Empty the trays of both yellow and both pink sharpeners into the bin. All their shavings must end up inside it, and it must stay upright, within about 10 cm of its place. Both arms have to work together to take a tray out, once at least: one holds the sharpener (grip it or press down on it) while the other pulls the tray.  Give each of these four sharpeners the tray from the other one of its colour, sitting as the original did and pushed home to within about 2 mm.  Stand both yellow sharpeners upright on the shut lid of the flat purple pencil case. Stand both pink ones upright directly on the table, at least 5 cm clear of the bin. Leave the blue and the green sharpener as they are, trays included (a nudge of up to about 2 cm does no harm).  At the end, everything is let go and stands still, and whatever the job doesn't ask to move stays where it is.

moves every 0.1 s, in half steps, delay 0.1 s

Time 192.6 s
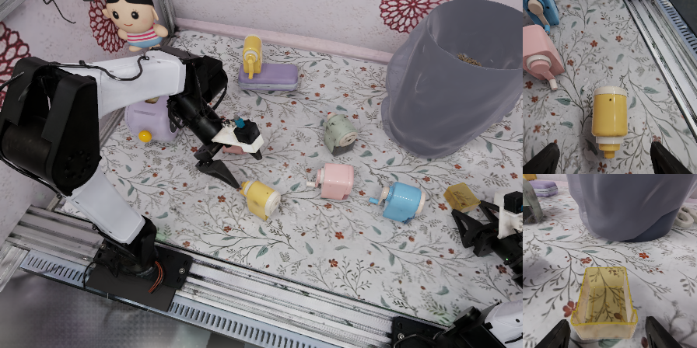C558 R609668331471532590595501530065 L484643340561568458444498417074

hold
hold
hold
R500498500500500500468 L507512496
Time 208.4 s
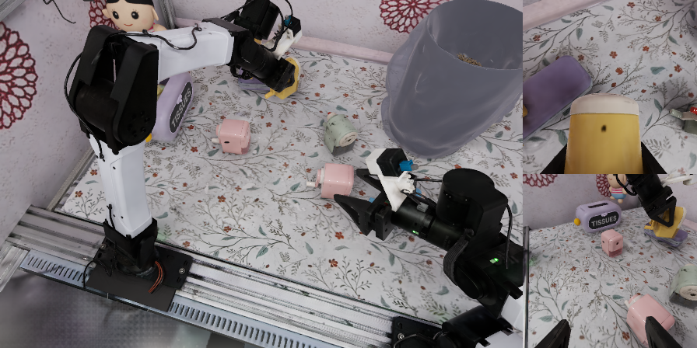C558 R534627325430533563567501574065 L509642409543576549576498436047

L501454652528392489490
L492464617522410491490
L486492571519436494490
L488512543515458495490
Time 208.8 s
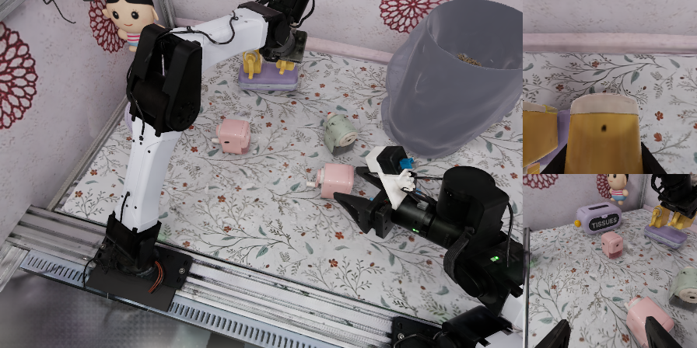C558 R533626325430533563567501574065 L512640431516571568597501477047

L493518525515474495490
L503518524515482495490
L508508525517486495490
L513492528519488492490
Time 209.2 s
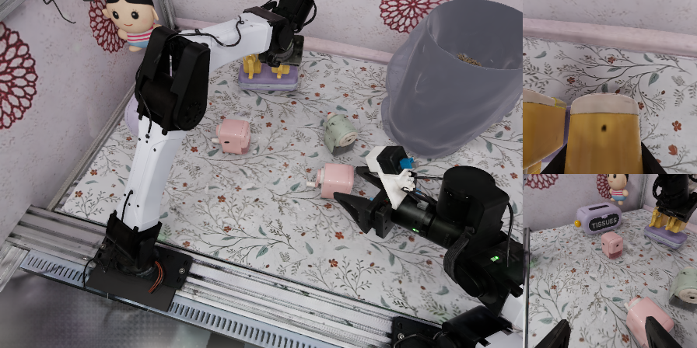C558 R533626325430533563567501574065 L509646432507573568599502487047

L515484527520490492490
L515480527520492492490
L515480527519492494490
L515478527519492494490
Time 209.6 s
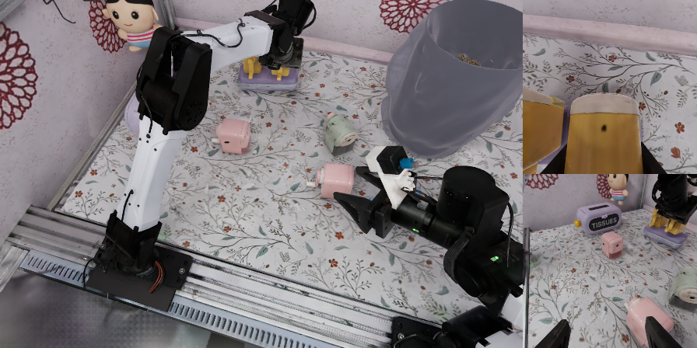C558 R533626325430533563567501574065 L509647432507572569599502488047

L514478525517492495490
L513480521515494493490
L510480518511496495490
L507480515509498495490
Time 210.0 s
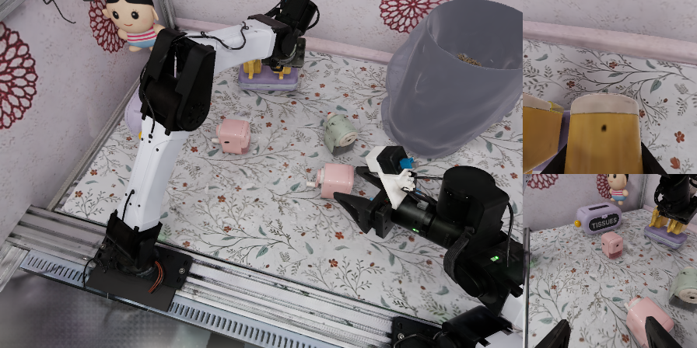C558 R533626325430533563567501574065 L510647434505569572600502491047

L505482509505500496490
L504490505
hold
hold
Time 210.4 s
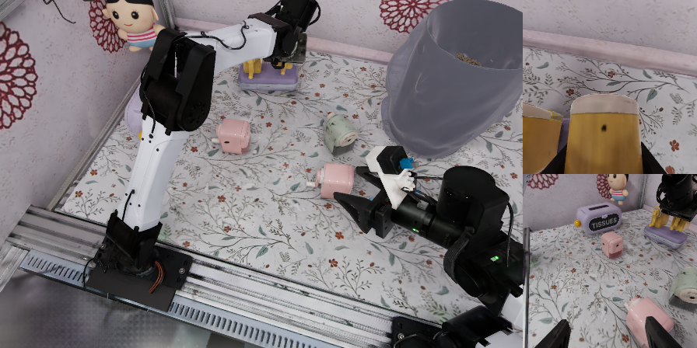C558 R533626325430533563567501574065 L511644436506566575600500492047

L499504498
L499504496
L499504496
L499504496
L501504496
L501504496
L501504496
L499504496
L498512499
L498518501
L498526501
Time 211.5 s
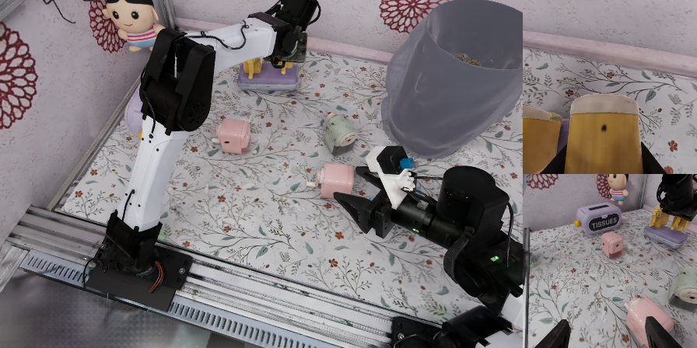C558 R533626325430533563567501574065 L511644436506566575600500492047

L498534501
L498540501
L499540502
L499532502
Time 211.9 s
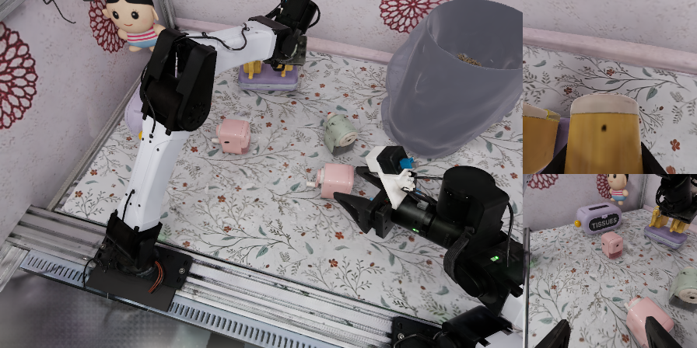C558 R533626325430533563567501574065 L511647435506566575600500492047

L499522502
L499516502
L499512502
L499514502
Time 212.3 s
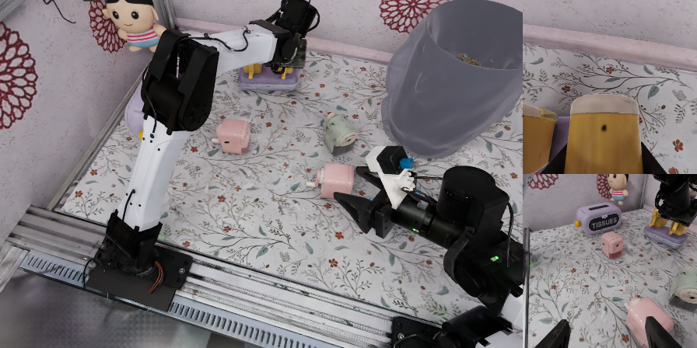C558 R533626325430533563567501574065 L511648436507566575600500492047

L498514501
L498512501500500500528
L498508501500500500528
L496504501501500502522
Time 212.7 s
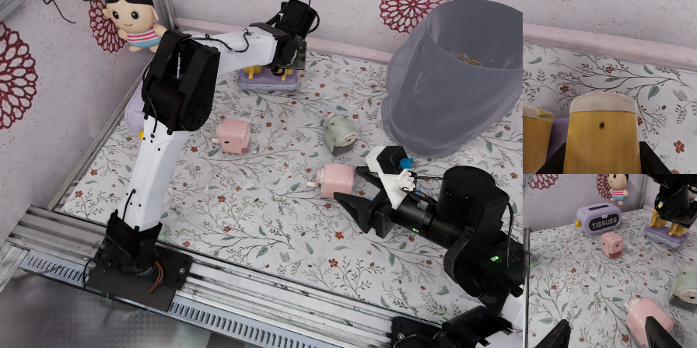C558 R533626325430533563567501574065 L512649436507566575600499491063

L495506497
L494494495
L494480495
L494440494
